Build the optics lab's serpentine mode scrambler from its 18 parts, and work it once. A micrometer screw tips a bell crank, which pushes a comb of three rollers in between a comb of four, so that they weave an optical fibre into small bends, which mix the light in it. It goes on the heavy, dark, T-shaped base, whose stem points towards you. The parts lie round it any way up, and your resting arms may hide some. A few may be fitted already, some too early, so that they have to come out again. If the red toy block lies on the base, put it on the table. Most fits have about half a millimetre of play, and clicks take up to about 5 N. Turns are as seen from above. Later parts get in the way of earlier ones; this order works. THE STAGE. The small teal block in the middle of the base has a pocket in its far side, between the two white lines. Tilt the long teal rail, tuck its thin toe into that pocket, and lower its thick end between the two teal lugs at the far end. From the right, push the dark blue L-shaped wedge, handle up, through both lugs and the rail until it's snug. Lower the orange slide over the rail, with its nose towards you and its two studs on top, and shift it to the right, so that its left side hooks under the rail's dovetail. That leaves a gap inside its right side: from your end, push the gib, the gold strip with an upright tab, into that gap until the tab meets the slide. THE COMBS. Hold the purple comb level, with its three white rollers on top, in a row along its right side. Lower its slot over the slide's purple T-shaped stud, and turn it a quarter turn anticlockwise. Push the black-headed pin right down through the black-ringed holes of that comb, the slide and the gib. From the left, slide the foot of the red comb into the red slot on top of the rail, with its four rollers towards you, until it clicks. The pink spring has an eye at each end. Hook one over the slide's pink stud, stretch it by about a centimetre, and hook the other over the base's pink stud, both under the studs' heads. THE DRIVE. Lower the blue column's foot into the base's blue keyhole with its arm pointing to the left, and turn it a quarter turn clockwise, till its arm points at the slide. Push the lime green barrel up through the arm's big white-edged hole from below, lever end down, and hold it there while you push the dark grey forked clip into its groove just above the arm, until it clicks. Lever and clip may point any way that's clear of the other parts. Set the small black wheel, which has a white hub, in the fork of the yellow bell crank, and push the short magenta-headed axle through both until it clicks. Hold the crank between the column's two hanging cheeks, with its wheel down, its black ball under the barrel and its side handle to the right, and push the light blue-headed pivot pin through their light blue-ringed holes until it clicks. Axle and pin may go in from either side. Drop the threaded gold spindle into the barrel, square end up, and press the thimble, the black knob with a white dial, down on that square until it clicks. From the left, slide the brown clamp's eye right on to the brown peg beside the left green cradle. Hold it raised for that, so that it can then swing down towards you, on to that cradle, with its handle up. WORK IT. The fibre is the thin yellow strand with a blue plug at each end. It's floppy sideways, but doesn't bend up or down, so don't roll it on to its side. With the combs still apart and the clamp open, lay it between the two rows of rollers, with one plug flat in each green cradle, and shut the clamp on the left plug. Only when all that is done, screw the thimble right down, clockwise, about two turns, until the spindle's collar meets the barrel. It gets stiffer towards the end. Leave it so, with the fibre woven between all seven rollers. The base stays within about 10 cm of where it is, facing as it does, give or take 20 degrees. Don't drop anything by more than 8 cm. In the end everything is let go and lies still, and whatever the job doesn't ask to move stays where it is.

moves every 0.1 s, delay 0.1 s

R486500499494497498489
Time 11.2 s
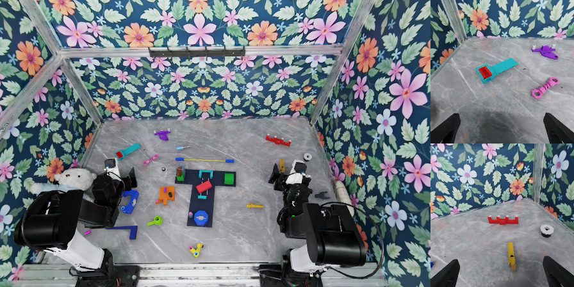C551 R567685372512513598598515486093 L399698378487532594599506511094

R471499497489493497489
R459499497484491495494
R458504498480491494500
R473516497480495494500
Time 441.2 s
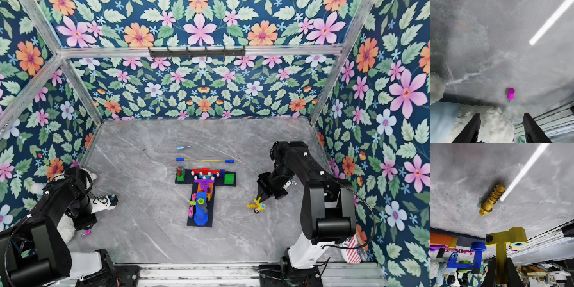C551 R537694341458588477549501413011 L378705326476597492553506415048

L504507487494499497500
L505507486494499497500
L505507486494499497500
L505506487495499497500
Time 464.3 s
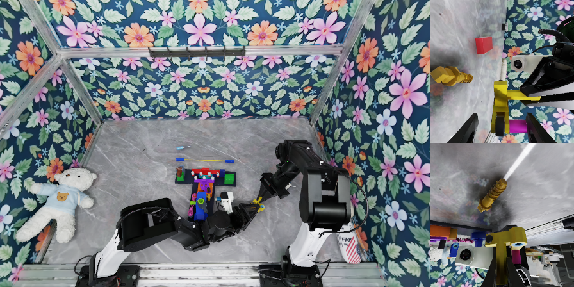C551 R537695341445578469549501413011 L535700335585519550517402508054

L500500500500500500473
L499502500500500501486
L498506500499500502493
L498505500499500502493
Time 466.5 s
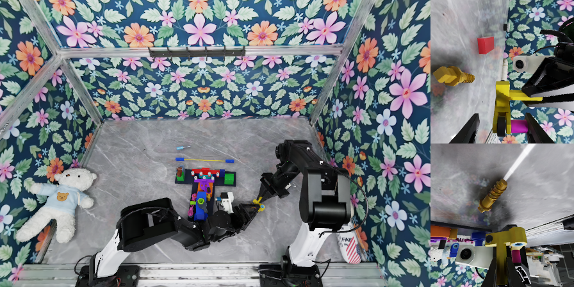C551 R537695341445578469549501413011 L535701335584520550518402509052

L500496500
L500496500
L500496500
L500496500
L492495495
L484493491
L474484494503501503500
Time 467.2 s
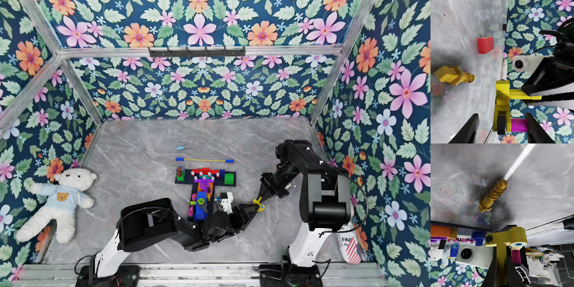C551 R537695341445577469549501413010 L533701334585519550517402509052

L470476499505501507500
L479473503506501505500
L490455516511503504500
L494451528514504506500
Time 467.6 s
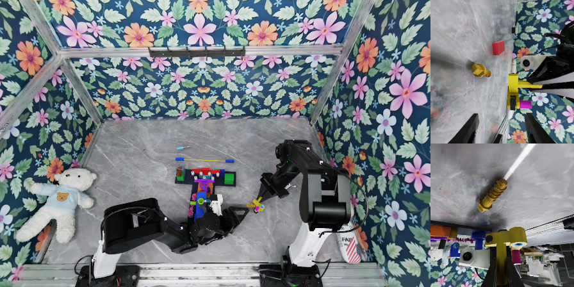C551 R537695341445577469549501413011 L523700333582528550529404506052

L495458525513504506500
L496458528514506508500
L497459529515509511500
L500463522513508508500
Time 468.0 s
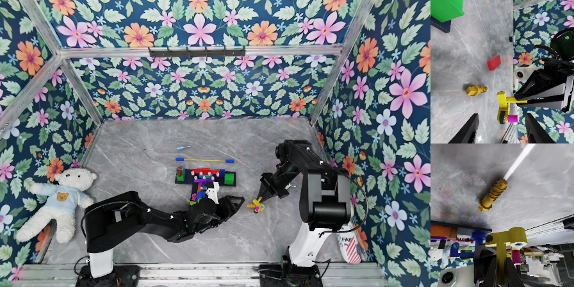C551 R537695341445577469549501413011 L519695342579535550542409497052

L497460528514508509500
L496462528515510511500
L499464522513510508500
L494462528514510508500
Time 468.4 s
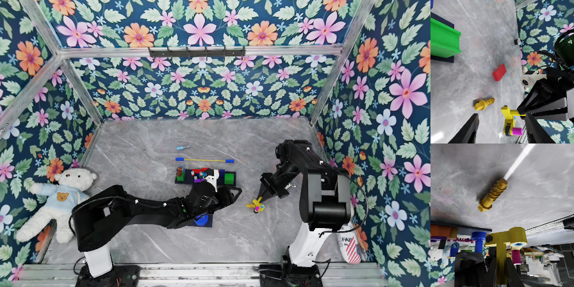C551 R537695341445577469549501413011 L516691351576542549554417487052

L492462530515512510500
L495463525514511507500
R497495500505495502490 L492461530515511507500
R493490499511491504490 L490462529515513508500
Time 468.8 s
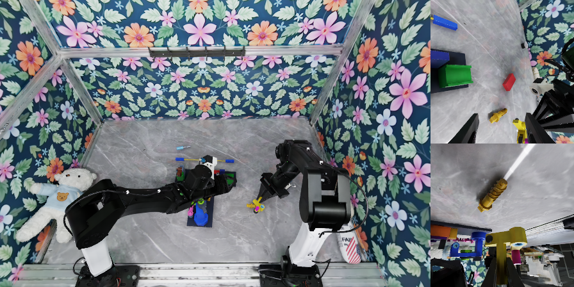C551 R537695341445577469550501413011 L511689360573550546564427477052

R492489499512490505490 L493462526514512506500
R491488499514489507490 L489463531514513507500
R488490499515487508490 L486467530514515509500
R487493498513487508490 L488468527513514507500
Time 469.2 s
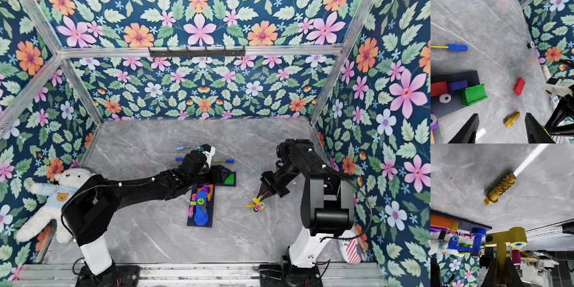C551 R536692341444579474556513418011 L505686369572555543569437465052

R486494498515487509490 L485473530513515508500
R486496499516487510490 L484481529513516509500
R487497500516487509491 L485484528512516509500
R486497502517487509490 L481486530511516508500
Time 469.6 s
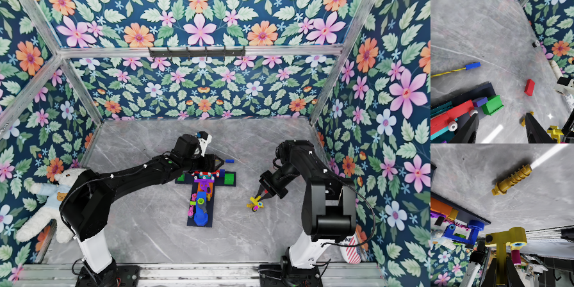C551 R534689340442578477563525427011 L498682379570559540571448452052

R486497503518486510490 L480487529511518508500
R486497503517487510490 L480486529511518507500
R486497503518487510490 L477488529512518506500
R486497503518487510490 L476490528512519506500
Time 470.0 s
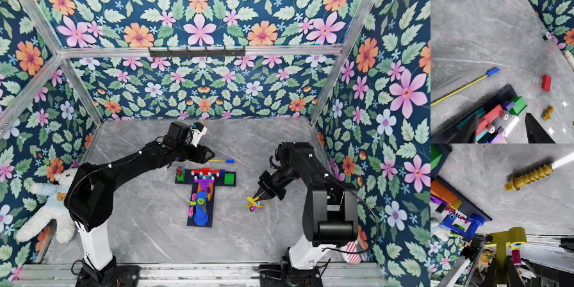C551 R532688340439577480568538438011 L489683389568565535569459441052

R486498503518486510490 L475491528511520505500
R486498504519486510490 L473492528512521504500
R485499504519486510490 L472493526512521503500
R485498503519486510490 L471494524512521502500
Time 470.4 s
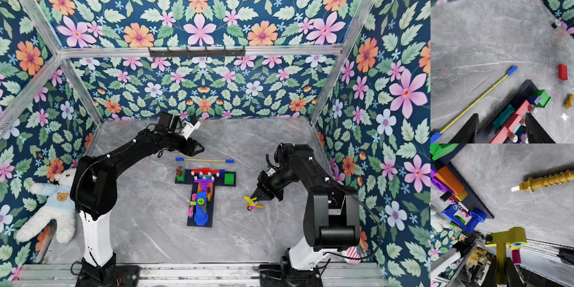C551 R529687339436575483572550451011 L478685398567568529563468429052

R487498504515490508490 L484492515510517500500
R488498505515490509490 L484493514510517498500
R487499504516489509490 L481494515511517497500
R486499504518487510490 L475495521512519496500
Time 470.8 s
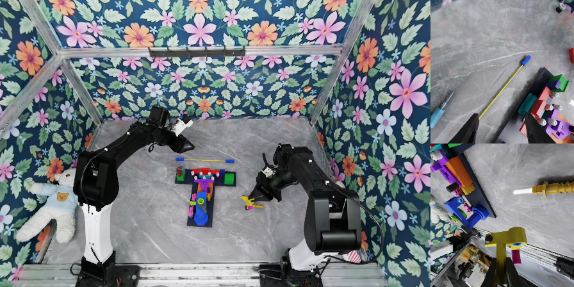C551 R527687339434573485572558463011 L470688403569569522553473419052

R488499504515490508490 L480494518511514496500
R487499504516490509490 L478496516511514496500
R487499504517489509490 L479498513512515495500
R485499503518487510491 L476500518514517493500
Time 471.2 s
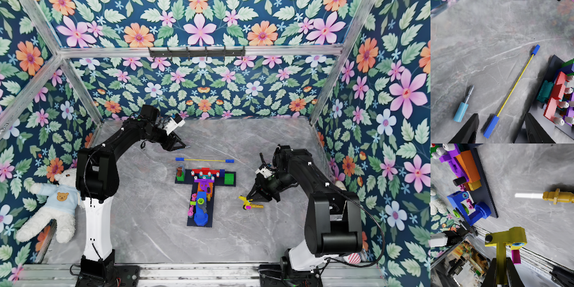C551 R525687338431571487572565475011 L460692408571568519544478413052

R487498505516490509490 L483497514512514493500
R487499505516490509490 L479501513513513493500
R487500504517489510490 L479502511515513492500
R486500503518487510490 L476504514517514490500
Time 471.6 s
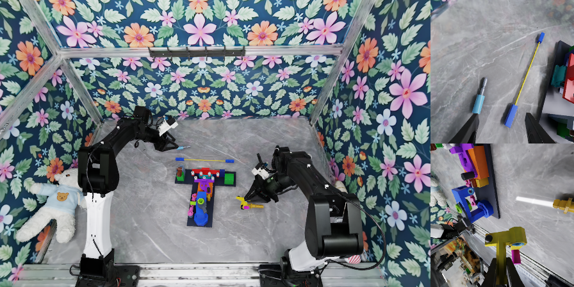C551 R523687338428569489570571488011 L452697412575564516534484407052

R487499504516489509490 L483500513514511491500
R486499504517489510490 L483505513515510491500
R486499504518488511490 L486508511516510490500
R485500503519488511491 L487510512517510490500
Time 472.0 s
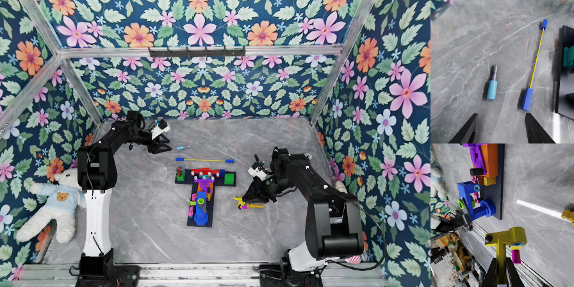C551 R522688338426566489566575502011 L444704414579560515526490404052

R484500504522485512490 L499514512515508491500
R482501504524484513490 L509513513513506492500
R481502504526482514490 L514501512512505493500
R481504503527481515490 L512494510510504493500
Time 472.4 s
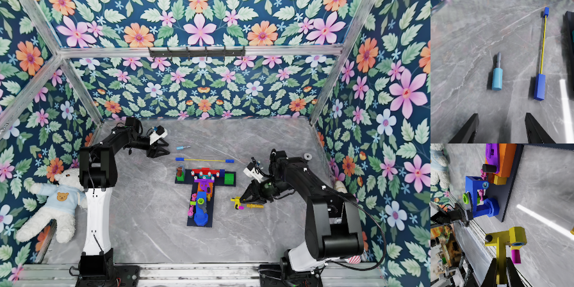C551 R519689337422562489559578522011 L442712416582556516522495403052

R480505504527481515490 L510490507508503494500
R480507504527481516491 L507489506506503494500
R480509504527481516490 L506490505505503495500
R481511503526481516490 L506488505505503495500
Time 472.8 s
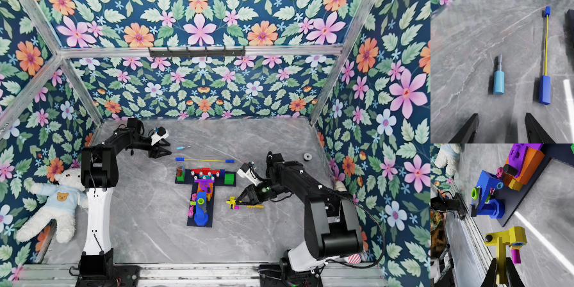C551 R515692337418556488545576547011 L443712416583554516521498402052

R481512503526481516490 L505490506505502496500
R480512503527481516490 L504492505504501497500
R480514502527481516490 L502495503502501498500
R480515501527481516490 L501497502
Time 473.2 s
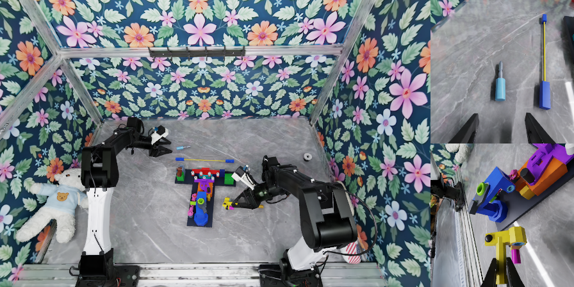C551 R511696336415551485528568568011 L444710417585550517519501402052

R479515502523483515490
R478515502519487513490 L500502498
R479512502516490512490 L500503498
R481509501513492510490 L499503498
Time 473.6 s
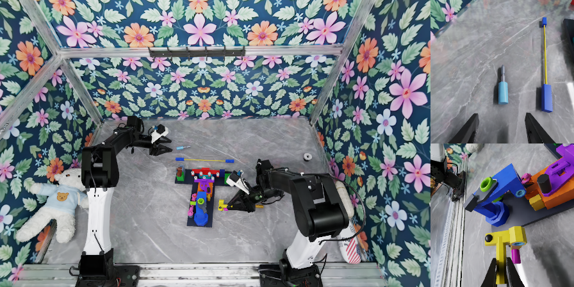C551 R507701336414547481513557581011 L444709418585549517518502402052

R483507503510495509491 L499503498
R484505502507496508490 L500502498
R485505501504497507490
R485504501502498506491
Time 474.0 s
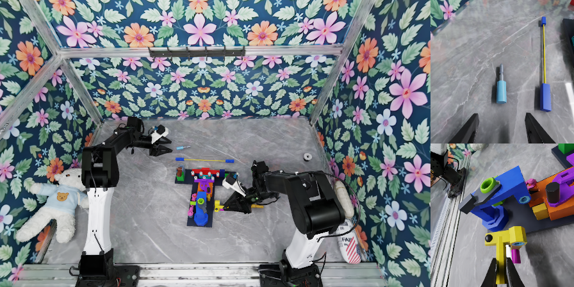C551 R504703337413546481508551586011 L444710418585549516518501402052

R485504500501499505490
R486504499501499505491
R489503499500499505490
R492502500500499504490
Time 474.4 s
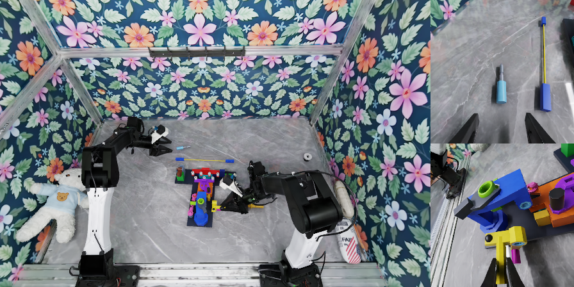C551 R501704337413545482508550586011 L444710418585549516518501402052

R494501499500499504490
R494501498500499504490
R494501498500498504490
R494501498500498504490
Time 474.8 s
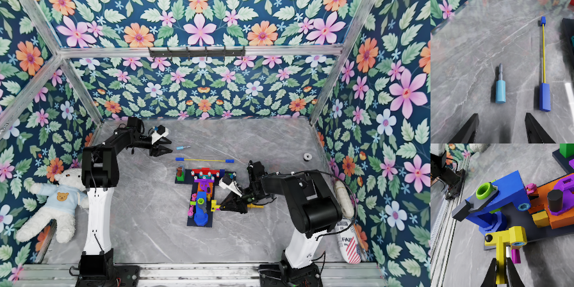C551 R501704338412545482508550586011 L444710417585549516518500402052

R495501497500498504490 L499499501
R497500498500499503490 L499499501
R498499499 L499499501
L499499501
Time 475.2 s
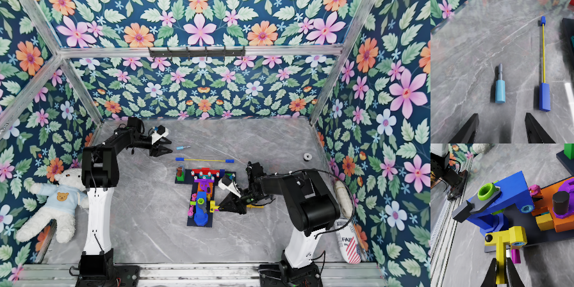C551 R500705337411542481505551586011 L444710417585550516518500402052

L499499501
L499499501
hold
hold
L506502503501500501484
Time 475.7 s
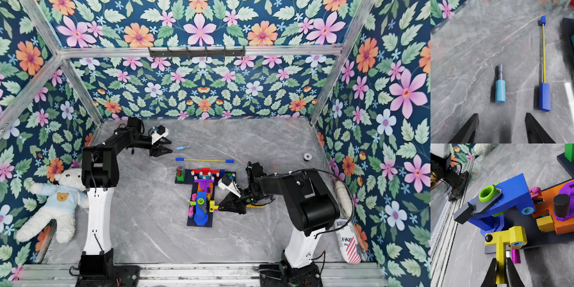C551 R500704337411542481505551586011 L444710417585550516518500402052

L511505505502500500484
L514507505502500500491
L515509504
L512510504
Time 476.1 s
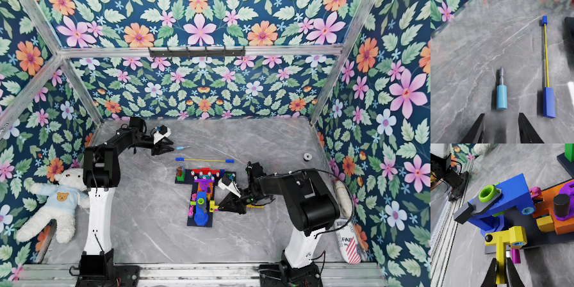C551 R500704337411542481505551586011 L448711418585550517517503402037

L509510504
L507512504
L507514503497498500500
L508515502497499500500
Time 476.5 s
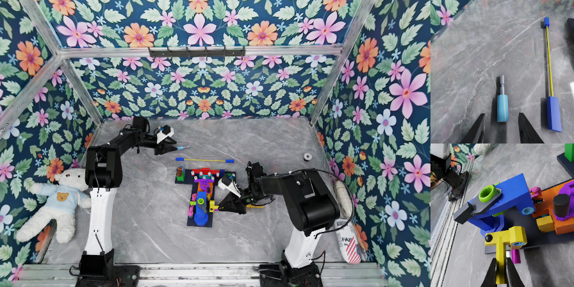C551 R500704337411542481505551586011 L450711419585549518518505402037

L508515501497499500500
L505513501
L502511501
L500510501
